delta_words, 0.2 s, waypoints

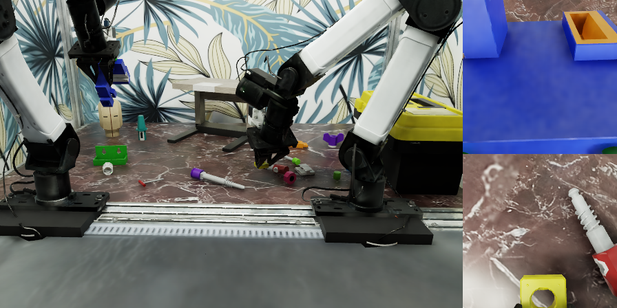R 77 303 828, -15 87 47, 94 -1 33, 27. L -306 123 904, 2 91 41, 100 0 -5, 26. Camera 354, 0 32 95, 100 0 0

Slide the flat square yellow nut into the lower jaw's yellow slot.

R left 10 up 64 away 30 tipaway 11 ccw 17 tipleft 2 close 27 L right 0 tipaway 0 close 26
